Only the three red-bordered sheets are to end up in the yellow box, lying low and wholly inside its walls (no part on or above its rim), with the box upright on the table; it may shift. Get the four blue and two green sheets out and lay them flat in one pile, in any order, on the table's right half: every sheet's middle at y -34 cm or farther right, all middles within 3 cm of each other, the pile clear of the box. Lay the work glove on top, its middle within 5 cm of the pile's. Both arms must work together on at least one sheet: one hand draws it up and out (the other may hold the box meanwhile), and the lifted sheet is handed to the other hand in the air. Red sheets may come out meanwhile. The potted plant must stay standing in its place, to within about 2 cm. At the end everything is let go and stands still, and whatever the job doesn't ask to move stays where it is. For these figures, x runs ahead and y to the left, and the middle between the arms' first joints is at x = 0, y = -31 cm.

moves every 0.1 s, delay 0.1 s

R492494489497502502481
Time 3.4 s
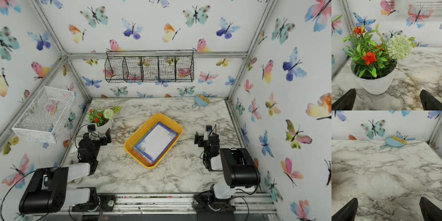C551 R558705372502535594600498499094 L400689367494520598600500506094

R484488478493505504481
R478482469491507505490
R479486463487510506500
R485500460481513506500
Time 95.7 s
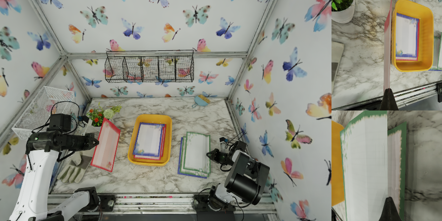C551 R559717341446569548575566490001 L416660331534584542593465494001

R494508490496499503500
R493508490496499504500
R493507490496499504500
R494506491496500504500
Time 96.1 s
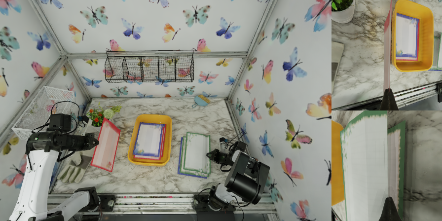C551 R559718340445569547575566490001 L416660331534584542593465494001

R495503493498500503500
R496501496
R497500498
R498499500
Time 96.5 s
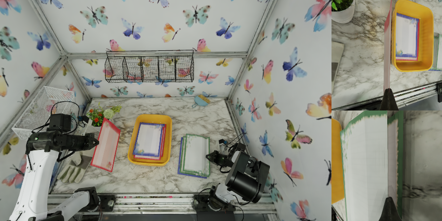C551 R559720338445570546574566488001 L416660331534584542593465494001

R499498501
R499498501
R499498500
hold
hold
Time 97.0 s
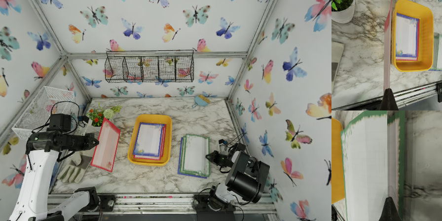C551 R558719338444569546573567488001 L416660331534584542593465494001

hold
hold
R500500501500500499524
R501500501500500499524
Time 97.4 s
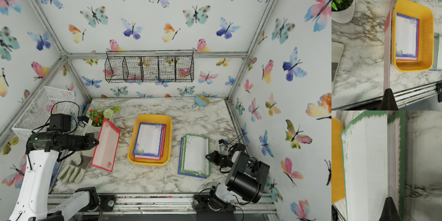C551 R558719338443569546573568488004 L416660331534584542593465494001

R501500501500500499517
hold
hold
hold
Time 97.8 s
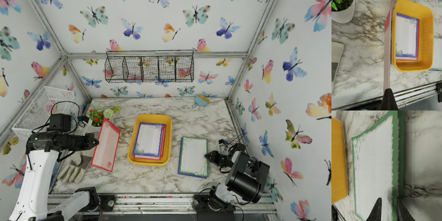C551 R558719338443569546573568488024 L416660331534584542593465494001

R511491500
R521482498
R521466499499500492500
R511456497498498485500
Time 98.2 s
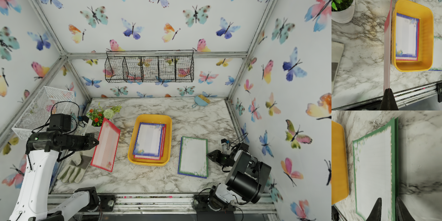C551 R562716339445569547573567487024 L416660331534584542593465494001

R497452494495497479500
R493455493492499477500
R485469497490502480500
R479481501489505482500
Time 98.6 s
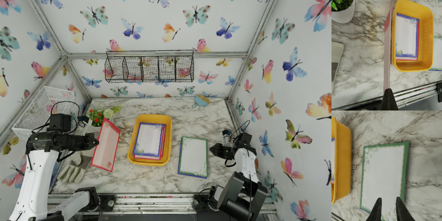C551 R561699340458578547586550495024 L416660331534584542593465494001

R480490504490506485500
R481495510493508487500
R481497517496510488500
R476498522498509488500
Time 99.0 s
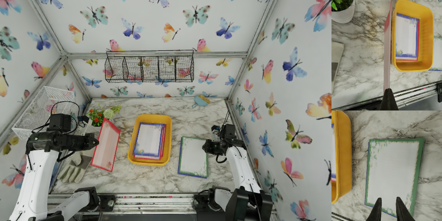C551 R550695341467587538593538495024 L416660331534584542593465494001

R485497521501509490500
R486496525503510490500
R483495528504509490500
R472494531504506489500
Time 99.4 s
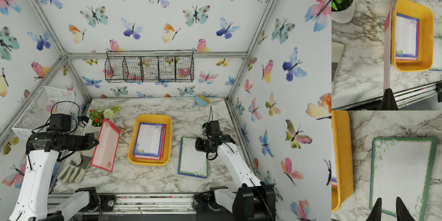C551 R541696344475591534596529493024 L416660331534584542593465494001

R481494527505506492500
R482494527505508492500
R479494528505507491500
R469494531504505489500
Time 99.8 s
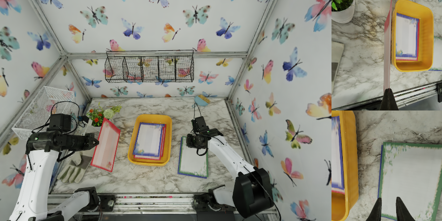C551 R531696349481592533597522494024 L416660331534584542593465494001

R477495524504505492500
R480496523504506491500
R479496522504506490500
R470496527504505489500
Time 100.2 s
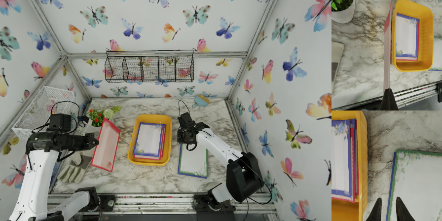C551 R521695355488593533599515495024 L416660331534584542593465494001

R478498520503504491500
R480500518503505491500
R478501517503505490500
R469502521503505489500
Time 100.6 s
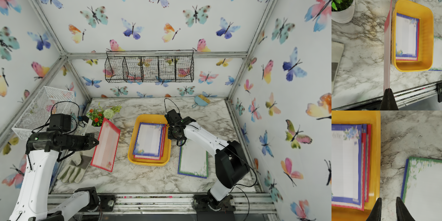C551 R510695360494594534600508496024 L416660331534584542593465494001

R477503515503504491500
R479506512503505492500
R479507511503505493500
R469509515503505494500
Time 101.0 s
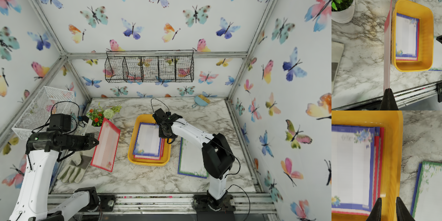C551 R500696363498594533600503497024 L416660331534584542593465494001

R476508512503504495500
R476510509503504494500
R475510510503505494500
R467512513504505494500
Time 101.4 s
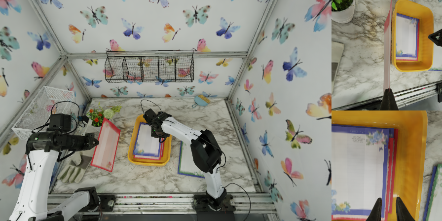C551 R489699366501594533600500497024 L416660331534584542593465494001

R476511509503504494500
R480518506503504493500
R482521508503504493500
R480523510503504494500
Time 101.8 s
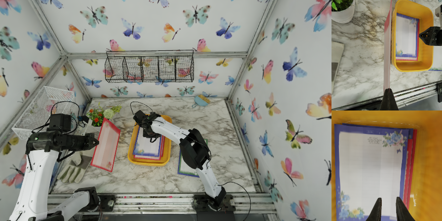C551 R479703367503594533600498497024 L416660331534584542593465494001

R487530508503504495500
R497530505503504495500
R503527505504504496500
R504526507505503497500
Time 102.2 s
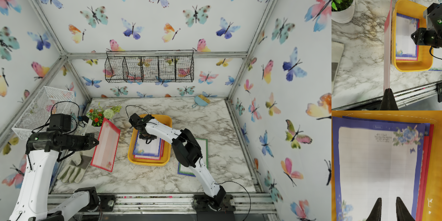C551 R473711368506595532600496496024 L416660331534584542593465494001

R503522507505503497500
R502519508505503497500
R501517508505503497500
R503518507504503496500
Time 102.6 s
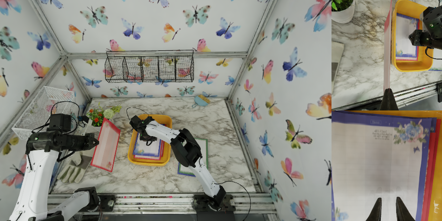C551 R473715369505594532600496495024 L416660331534584542593465494001

R505520505503503496500
R505519504503502496500
R505518504504502496500
R504518505504502496500
